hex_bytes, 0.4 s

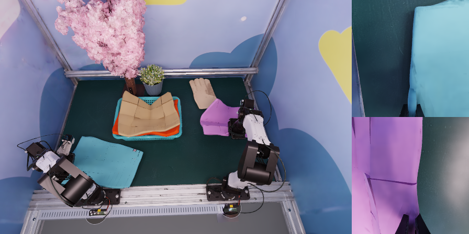R 291 886 468, -11 98 19, 1 20 -98, 10. L -522 936 357, -8 88 46, 98 16 -15, 9. Camera 984, 1 84 54, 100 -1 0

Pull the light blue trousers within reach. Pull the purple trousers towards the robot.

67BAD59476808D44BDFFF80A7FD8027EF7F6814FFF
